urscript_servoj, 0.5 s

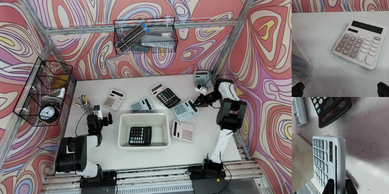R joints -18 124 101 -82 -41 -31, 383 -309 108, 2 68 -73, 14 -73 -67, 12. L joints 0 89 21 42 1 2, 382 304 79, 90 0 -44, -1 -100 -2, 95. Camera -128 24 997, 56 -2 -83, -6 -100 -2
servoj([-0.3098, 2.1635, 1.7594, -1.4258, -0.7235, -0.5448]) # right
rq_move(223) # right
servoj([0.0065, 1.5509, 0.3736, 0.7374, 0.0166, 0.0388]) # left
rq_move(2) # left

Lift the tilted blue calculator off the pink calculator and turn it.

servoj([-0.3122, 2.1539, 1.7727, -1.4579, -0.7589, -0.5520]) # right
rq_move(255) # right
